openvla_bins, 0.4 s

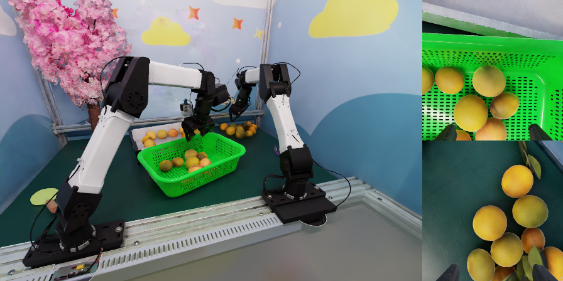R 135 -130 1070, -21 69 70, 53 -52 67, 64. L -63 -17 767, -24 66 71, 77 -32 56, 67. Camera 432, 0 -91 -40

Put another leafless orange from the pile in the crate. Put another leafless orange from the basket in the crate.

128 128 128 129 129 128 173 128 128 128 128 128 127 181
